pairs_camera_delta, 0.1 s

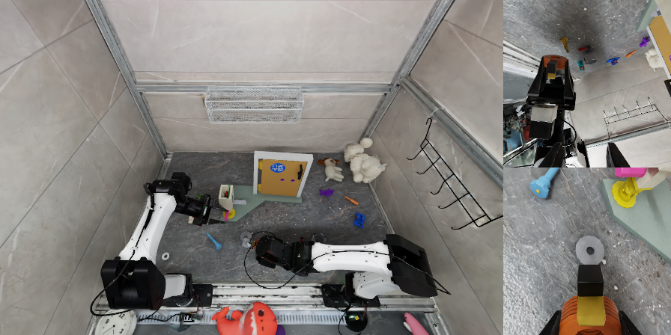R 33 303 786, -44 9 89, 35 -90 26, 44. L -101 172 715, 83 37 42, 23 -91 35, 34. Camera 901, 0 -64 -77

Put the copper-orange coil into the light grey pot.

R: position x=+13 y=-36 z=-27 rotation rx=+10.7 ry=-8.7 rz=+11.3 grip=-44 | L: position x=+34 y=+18 z=+3 rotation rx=+6.5 ry=+1.0 rz=+8.2 grip=-1
